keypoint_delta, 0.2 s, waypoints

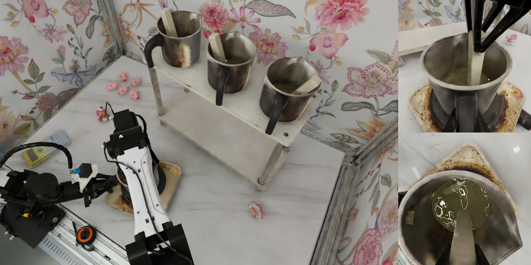R -177 710 330, -14 97 18, 82 1 57, 23. L -269 753 310, 89 29 36, 37 0 -93, 18. Camera 880, 0 84 55, 100 0 0

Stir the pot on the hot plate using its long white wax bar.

R501495495517500513479500487 L501500500492505516505504483
